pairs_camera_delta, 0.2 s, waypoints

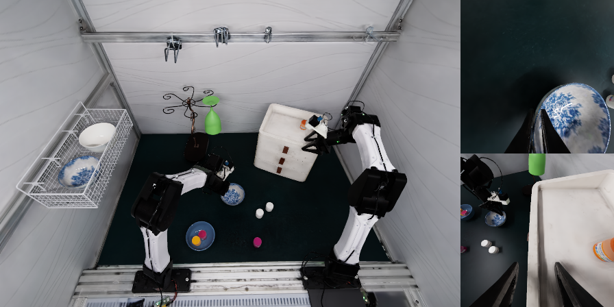R 318 -40 854, -71 18 68, 39 -71 59, 52. L -24 167 961, 40 38 84, 80 31 -52, 9. Camera 879, 0 -64 -76

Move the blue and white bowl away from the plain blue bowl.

R: position x=+0 y=+0 z=+0 rotation rx=+0.0 ry=-0.1 rz=+0.1 grip=-1 | L: position x=+51 y=-11 z=-60 rotation rx=+1.9 ry=+3.5 rz=+0.9 grip=-9
